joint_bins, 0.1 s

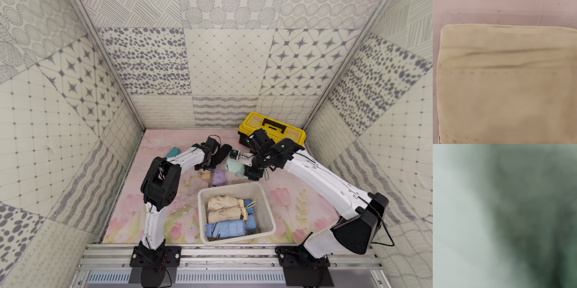R joints 36 93 91 -65 2 -37, 307 -89 204, 31 20 -93, 91 -33 23, 69. L joints -28 123 90 -42 -12 -33, 424 121 22, 31 5 -95, 12 -99 -2, 68. Camera -44 59 800, 63 0 -77, 0 -100 1

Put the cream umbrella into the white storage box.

140 123 123 130 126 125 79 128 129 128 127 128 127 77
